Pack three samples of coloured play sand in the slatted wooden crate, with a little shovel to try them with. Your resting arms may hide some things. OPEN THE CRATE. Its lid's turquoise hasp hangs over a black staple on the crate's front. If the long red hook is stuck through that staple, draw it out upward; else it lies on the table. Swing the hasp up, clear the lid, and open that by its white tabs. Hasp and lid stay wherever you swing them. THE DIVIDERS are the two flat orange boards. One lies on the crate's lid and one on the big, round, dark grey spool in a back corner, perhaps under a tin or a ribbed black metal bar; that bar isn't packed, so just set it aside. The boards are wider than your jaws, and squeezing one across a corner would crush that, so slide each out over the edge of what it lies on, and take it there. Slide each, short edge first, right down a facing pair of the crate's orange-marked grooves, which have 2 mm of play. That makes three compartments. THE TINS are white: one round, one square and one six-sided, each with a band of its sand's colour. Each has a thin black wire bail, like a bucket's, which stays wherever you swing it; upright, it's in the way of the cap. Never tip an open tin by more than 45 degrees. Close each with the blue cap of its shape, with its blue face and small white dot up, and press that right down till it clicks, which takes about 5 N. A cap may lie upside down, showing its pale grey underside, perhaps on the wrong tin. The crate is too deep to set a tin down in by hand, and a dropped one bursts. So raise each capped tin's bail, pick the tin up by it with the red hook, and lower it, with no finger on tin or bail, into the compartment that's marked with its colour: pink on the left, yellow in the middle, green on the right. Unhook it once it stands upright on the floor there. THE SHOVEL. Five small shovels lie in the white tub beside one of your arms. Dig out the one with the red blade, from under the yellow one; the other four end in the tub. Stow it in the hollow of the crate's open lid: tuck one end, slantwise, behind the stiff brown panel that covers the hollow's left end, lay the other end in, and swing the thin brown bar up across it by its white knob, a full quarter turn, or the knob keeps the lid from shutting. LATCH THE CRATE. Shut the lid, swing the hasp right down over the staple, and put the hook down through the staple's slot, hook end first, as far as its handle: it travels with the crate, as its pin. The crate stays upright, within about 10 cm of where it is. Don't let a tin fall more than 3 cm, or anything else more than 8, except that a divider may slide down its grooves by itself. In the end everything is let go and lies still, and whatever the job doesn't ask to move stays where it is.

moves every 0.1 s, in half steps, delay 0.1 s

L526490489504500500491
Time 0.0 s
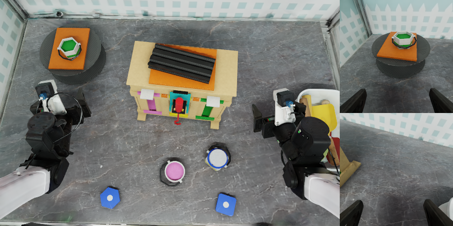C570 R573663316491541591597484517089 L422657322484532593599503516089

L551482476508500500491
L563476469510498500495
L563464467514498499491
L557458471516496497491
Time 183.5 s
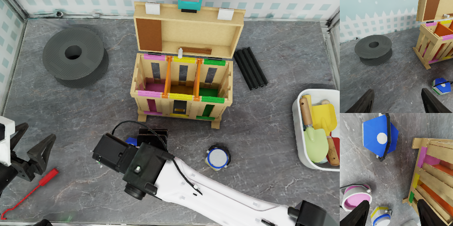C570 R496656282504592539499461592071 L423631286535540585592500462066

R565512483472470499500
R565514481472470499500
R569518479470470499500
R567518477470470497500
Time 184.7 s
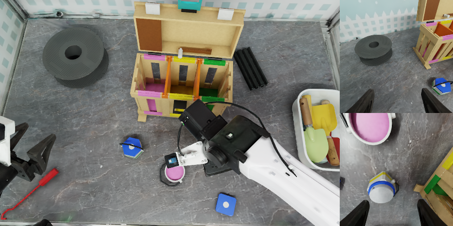C570 R527659280499599512473488596071 L423631286535540585592500462066

R527510477482486497500
R523510475482488497500
R521510477484490497500
R521510477484492497500
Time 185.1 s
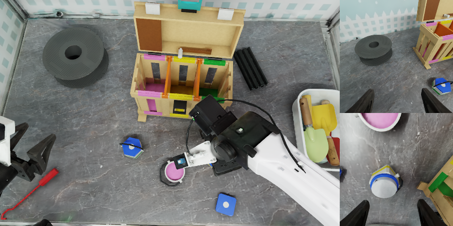C570 R530659280499600508469492595071 L423631286535540585592500462066

R521510477484492497500
R517508477484492499500
R513508477484494499500
R507508478486496499500
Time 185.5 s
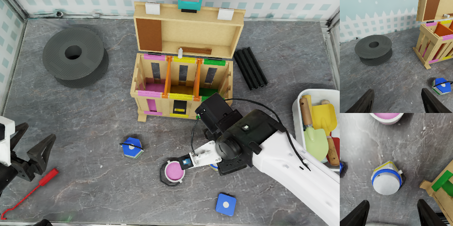C570 R533660279499600506467494594071 L423631286535540585592500462066

R503508480488496499500
R503508480488496499500
R503508480488498499500
R503508482490498498500
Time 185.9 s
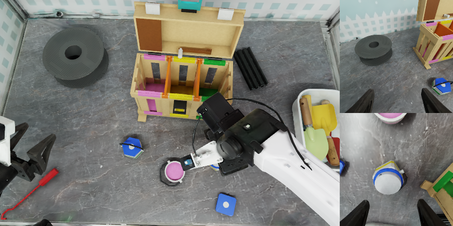C570 R533660278498600504466495594071 L423631286535540585592500462066

R503508488492500496500
R502506492494500498500
R500506496
R498506500
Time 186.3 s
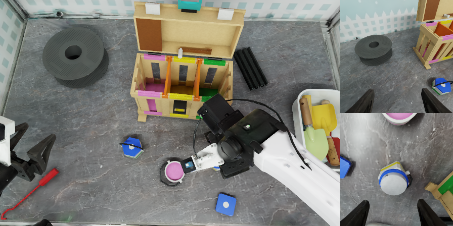C570 R533660276499600501466499594071 L423631286535540585592500462066

R500506502
R500504502
hold
hold
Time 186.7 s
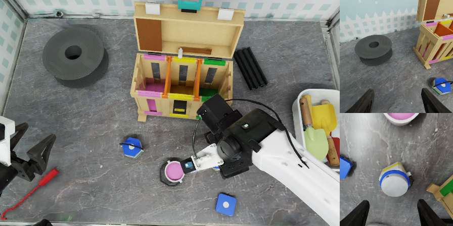C570 R533661276499600500466500594071 L423631286535540585592500462066

hold
R496516506504500500500
R494528510
R495530512504500502500
R495530512
R495524512506500504500
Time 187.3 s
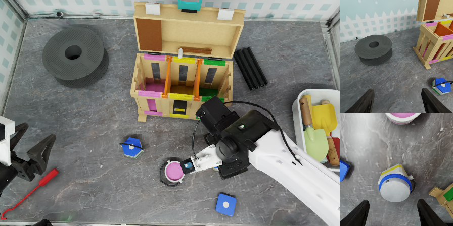C570 R534665276500600500466500594071 L423631286535540585592500462066

R494522510506500502500
R494516508
R496516508
R498516506
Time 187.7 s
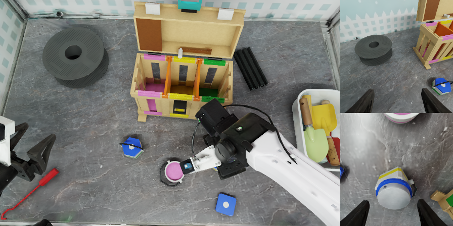C570 R534668276499600500466500594071 L423631286535540585592500462066

R498518504502500500500
R498518504
R498514504
R498508504
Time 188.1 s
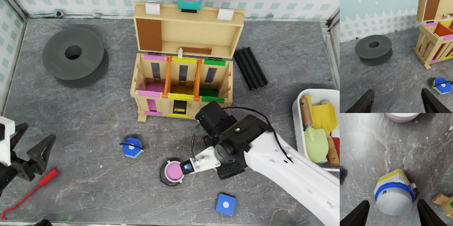C570 R534670276500600499466501594071 L423631286535540585592500462066

R496504506
R496502506
R496502506
R496502506
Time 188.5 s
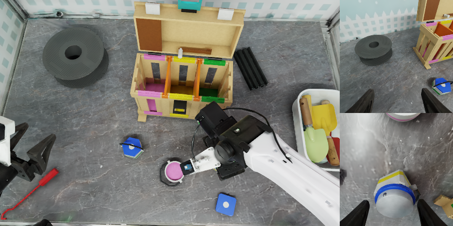C570 R534670276500600500466500594071 L423631286535540585592500462066

R498502504
hold
hold
hold
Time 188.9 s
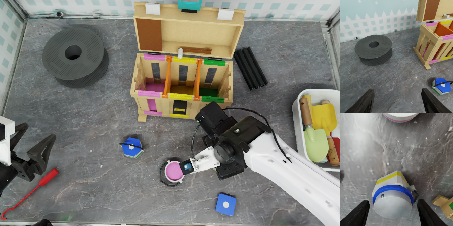C570 R533671277499600501466499594071 L423631286535540585592500462066

hold
R500500500500500500494
R500500500500500500494
R500500500500500500488
R502500500500500498488
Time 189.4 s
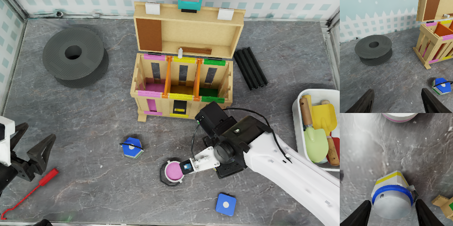C570 R533671277499600501466499594059 L423631286535540585592500462066

R500500500500500500488
R500500500500500500488
R500500500500500500488
R500500500500500500488
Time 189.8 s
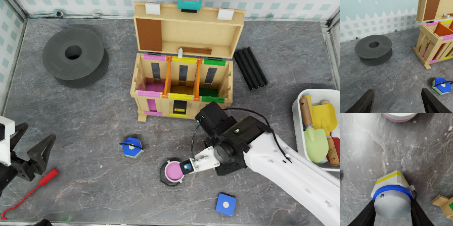C570 R533671277499600501466499594049 L423631286535540585592500462066

R500500500500500500494
R500500500500500500494
R500500500500500500494
R500500500500500500504
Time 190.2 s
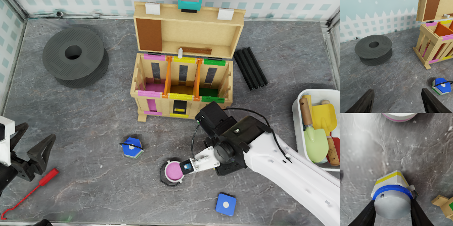C570 R533671277499600501466499594049 L423631286535540585592500462066

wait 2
R496474496498500506500 L519488521505508488500
R492450492497498514500 L540476540511516475500
R490446492497498514500 L540474540511516475500
R472440499503496530500 L556480538509520468500
R454440502508496544500 L565486531506524460500
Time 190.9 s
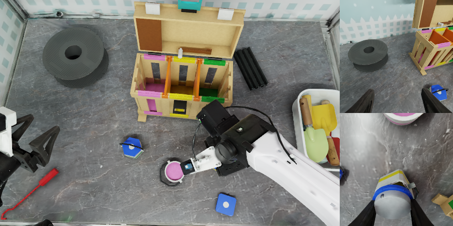C570 R533667276495600500465499594049 L427628292543534584590493457066

R448442500508494556500 L583494526500532454506
R446446498509494562500 L587496522496534452506
R448450496507492564500 L591492514494536454505
R444448497509490566500 L592490506494536456500
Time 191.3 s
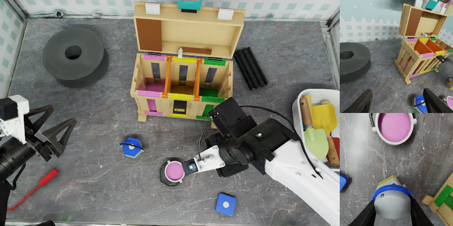C570 R528661275472596502467488594049 L439631298561527574579471445072

R440444499511490568500 L594490496492538458500
R438438501513490567500 L594490488490538458500
R438434503513490569500 L593494478486538461505
R440432505515490569500 L591496470484540463505
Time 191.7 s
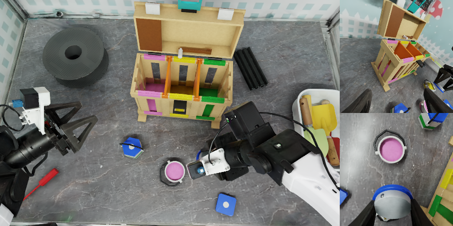C570 R522657274447585503470478593049 L453631298578518560561452436075

R442430505515490571500 L588496462482540465505
R442426505517490571500 L586498456481540467500
R442422505517490571500 L584502446479542471500
R444418504517490571500 L581504438479542473500
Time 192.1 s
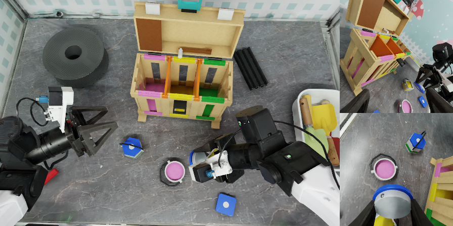C570 R517653273426567505475467591049 L467633294590510543539437433079

R448416504517490571500 L575506433477542475500
R452414504517492569500 L573508427475542477500
R454416502517492567500 L567508423473542479500
R458416500517492563500 L560508419473542483500
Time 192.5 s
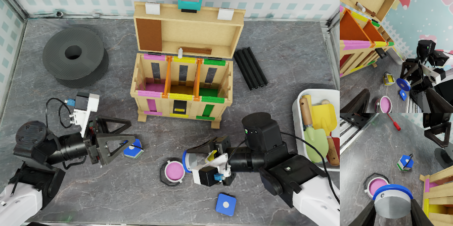C570 R511650272411545505485459590049 L479635285597504523518424438079

R466422502516492549500 L539504438481532487500
R470422501518492545500 L531504441482528491500
R474426501518492541500 L527506443484526493500
R476438495516490537500 L529512437482526495500
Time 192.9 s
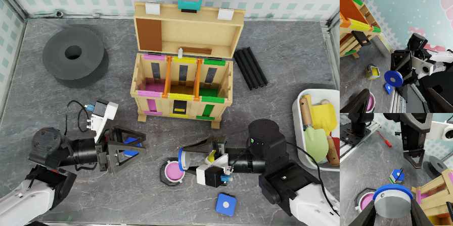C570 R508644272404525507494454589049 L486636277600500507504417445079

R480446495513490529500 L522514447484522497500
R480440495517492531500 L510510464490514496500
R482438495519492533500 L505506476496510498500
R482442493518494533500 L501506480498508498500
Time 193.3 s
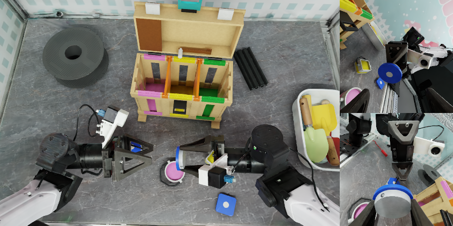C570 R506641272401516506498452587049 L488637274600499502500414449079

R486444495517494529500 L501506480498506500500
R486450493513494525500 L501508480498506500500
R488460493509494522500 L501508482
R487474489505494518500 L501506484
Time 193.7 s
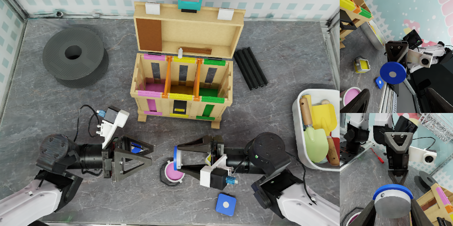C570 R504639272400507506502451587049 L488637273600499500499414450079

R489480488503494516500 L502504490
R492476490505496514500 L500502494
R494472494509496514500
R496470494511498512500
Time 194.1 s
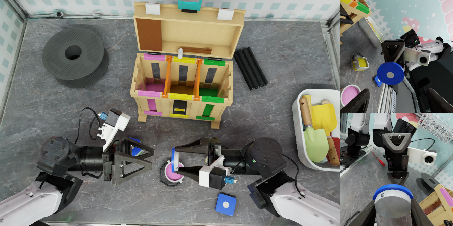C570 R503640271400503505502453588049 L488638271600499499498414450079

R498472496510498510500
R498474494508498508500
R498476496508498508500
R498480496508498506500
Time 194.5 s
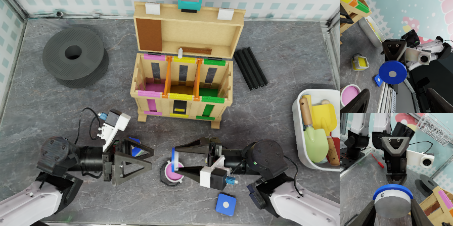C570 R503639271400501504503452588049 L488638271600499499498414450079

R498484498506498504500
R500490498
R500492498
R500492500
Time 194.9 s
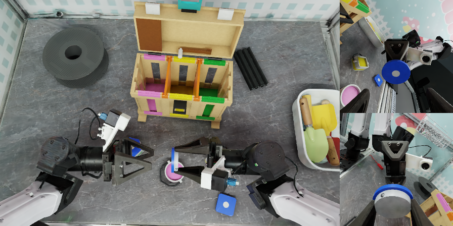C570 R503637271400500504503450587049 L488638271600499499498414450079

R500494500
hold
hold
hold
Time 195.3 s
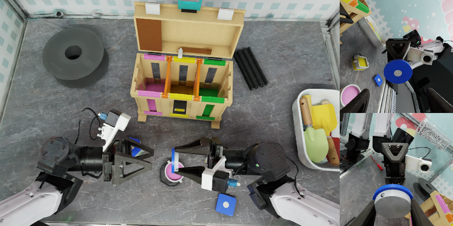C570 R503637270400499503503450586049 L488638271600499499498414450079

hold
L520500503
L536500504500498500500
L538500508
L537494516504492498500
L533486521506490498500
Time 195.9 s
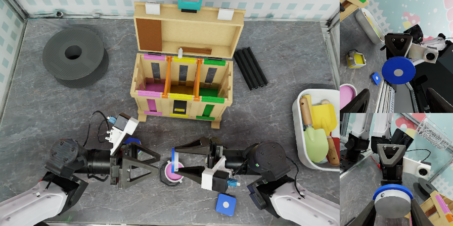C570 R503637271400499503503450587049 L493639269600500496498412452079

L533486519506492498500
L523486519506494498500
L521490519504494498500
L521492517504494498500
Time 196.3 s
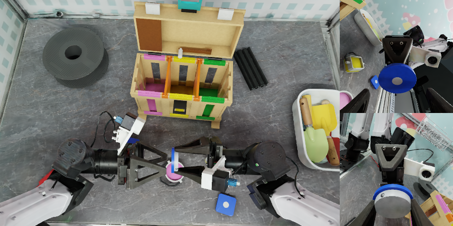C570 R503637271400500503503450587049 L496639269600500496498413451079

L525492513
L525488513504496498500
L523486515506496498500
L517486515504496498500
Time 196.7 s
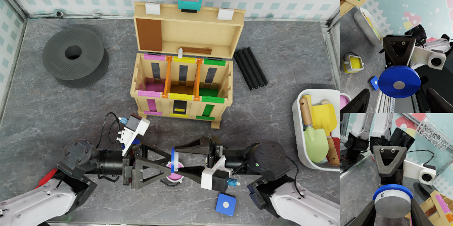C570 R503637271400500503503450587049 L499639268600500496498413451079

L513490515
L509494516
L509496514
L509496514
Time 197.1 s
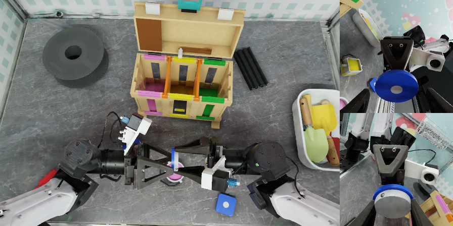C570 R503637271400500503503450587049 L500638269600500496498413451079

L509494514
L507494512
L502496508
L500502504
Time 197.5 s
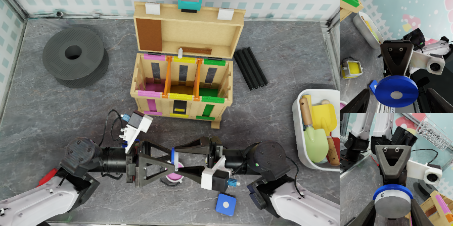C570 R503637271400500503503450587049 L501637270600499497498414450079

hold
hold
hold
L500500500502500500494
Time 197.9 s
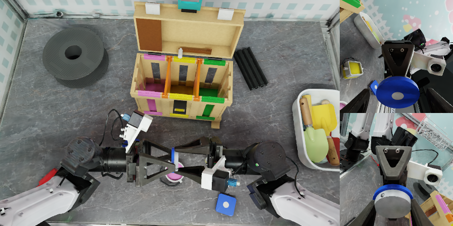C570 R503637271400500503503450587049 L501638270600499498498413450079

L500500500502500500494
L500500500502500500488
L500500500502500500488
L500500500502500500488
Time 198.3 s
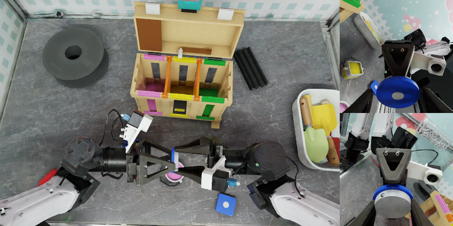C570 R503637271400500503503450587049 L501638270600499498498413450065

L500500500500500500488
L500500500500500500488
L500500500500500500488
L500500500500500500494
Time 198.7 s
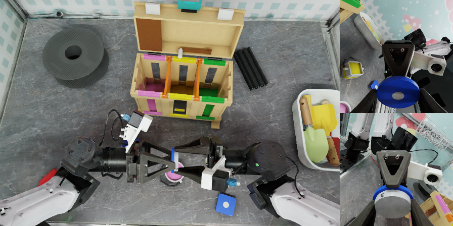C570 R503637271400500503503450587049 L501638271600500498498414450057

L500498500500500498494
L500500500500500500494
L500500500500500500504
hold
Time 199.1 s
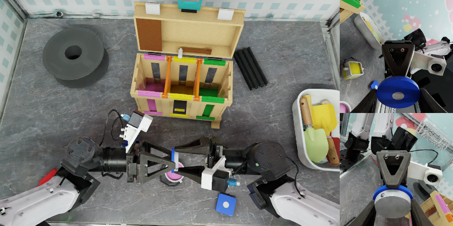C570 R503637271400500503503450587049 L501638271600499498498414450057

hold
R500500500500500500524
R500500500500500500524
R500500500500500500516
hold
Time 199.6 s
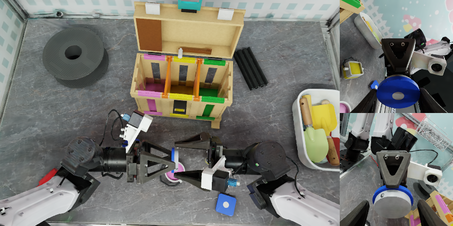C570 R503637271400500503503450586072 L501638271600500498498414450057

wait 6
R530504497496500500500 L480508499496502502500
R560508493494498498500 L462520500492502508500
R556510492492498498500 L464520498492502508500
R556516496482508495500 L473528487491502518500
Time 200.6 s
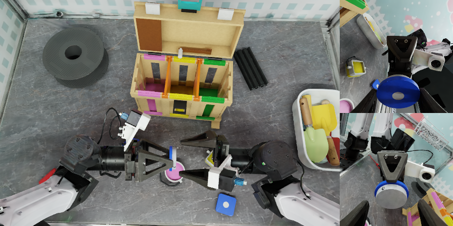C570 R510635272400499506506449586072 L497640273600503500502412452057

R554524502468518491500 L487536479489504529500
R566526507458530490500 L491540478492504536500
R567530511452536490500 L493538484494502540500
R565536511448540490500 L495542488496502546500
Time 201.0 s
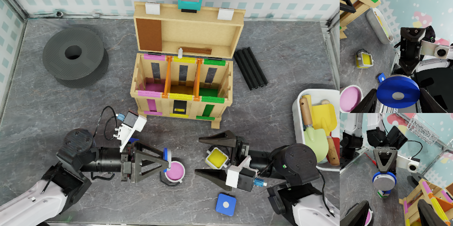C570 R518633272402500517515454588072 L496642271599515499513412454057

R565544515443542489500 L495548486496500552500
R567544517441542489500 L493550486499500556500
R567548517442544491500 L491550484499500558500
R565546517442544493500 L489548486499500560500
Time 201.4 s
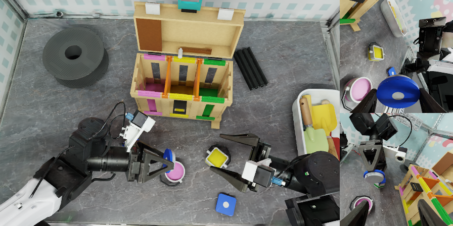C570 R528632275408508538534468588072 L497646271592538499533418453057

R565536517446544492500 L487544489501498560500
R567528519450544494500 L487544489501498560500
R567522519452544494500 L486550491499498562500
R567524517454542494500 L486550491497498562500
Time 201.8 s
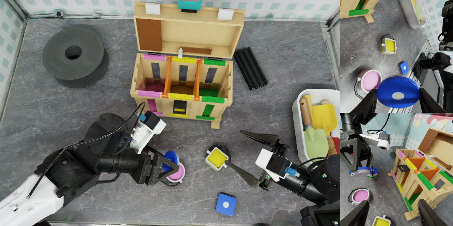C570 R538632278419517556553480583072 L498648270579561500553431451057

R567520517456542494500 L488544493497496560500
R569518517458542496500 L488540491497496558500
R567516515460542496500 L488536491499496558500
R567510513462542498500 L484538491497496560500
